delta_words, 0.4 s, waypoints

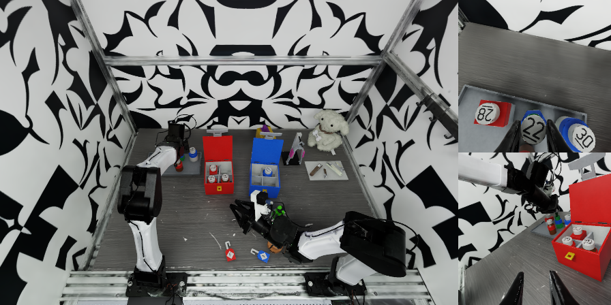R 32 716 345, -77 0 64, 60 35 72, 25. L -228 783 671, -17 70 69, 97 0 25, 25. Camera 892, 1 78 63, 100 -1 0

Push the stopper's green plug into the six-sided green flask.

L down 4 near 2 tipnear 1 close 5
